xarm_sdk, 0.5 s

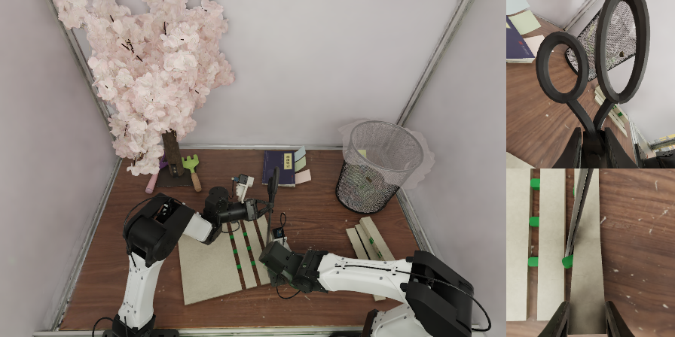R 201 -73 49, 49 13 -86, 26 -97 0, 32. L 382 -42 107, 30 -95 -11, -56 -27 78, 22. Camera -148 24 888, 66 -1 -75, 0 -100 2
right.set_servo_cartesian([200.9, -73.1, 49.1, 179.9, -30.3, 15.2])
right.set_gripper_position(302)
left.set_servo_cartesian([382.3, -42.5, 106.9, 98.3, -38.1, 12.7])
left.set_gripper_position(209)

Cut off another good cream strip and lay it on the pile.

right.set_servo_cartesian([199.4, -73.6, 48.0, 179.8, -29.8, 15.5])
right.set_gripper_position(0)
left.set_servo_cartesian([365.5, -34.0, 108.3, 96.9, -27.6, 6.0])
left.set_gripper_position(0)
